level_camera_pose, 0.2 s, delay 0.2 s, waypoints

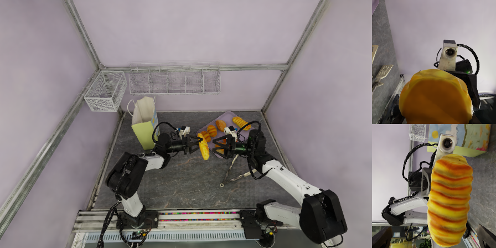R 140 634 383, -98 11 19, 13 98 12, 97. L 70 664 421, 99 -7 12, -6 -100 -4, 55. Camera 900, 0 77 64, 100 0 0
R535659346402511519513598512097 L517666355599493512494400496055

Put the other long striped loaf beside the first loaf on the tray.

R535658346402511518513598512097 L516660354598487513489402487030
